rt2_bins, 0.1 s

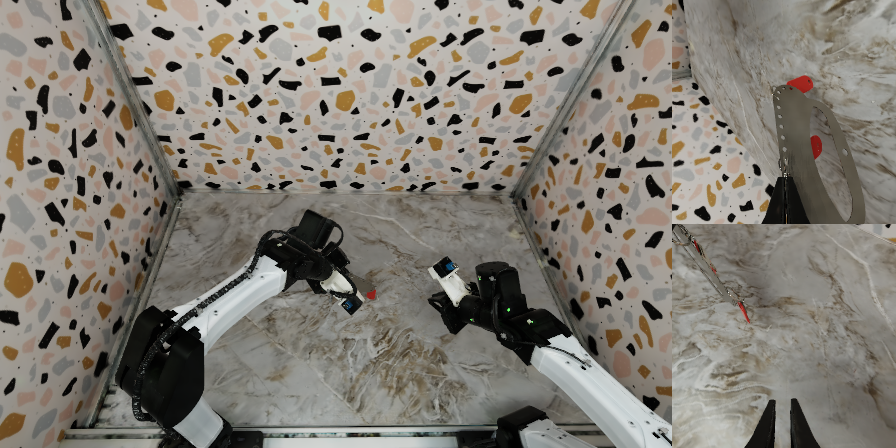R 270 -169 150, 57 45 -69, 62 -78 0, 11. L 331 34 167, 34 -55 -76, -40 65 -64, 2. Camera -115 75 875, 64 -2 -77, -1 -100 2

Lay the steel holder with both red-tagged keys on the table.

0 128 128 128 128 128 128 227 128 128 128 128 128 128 254
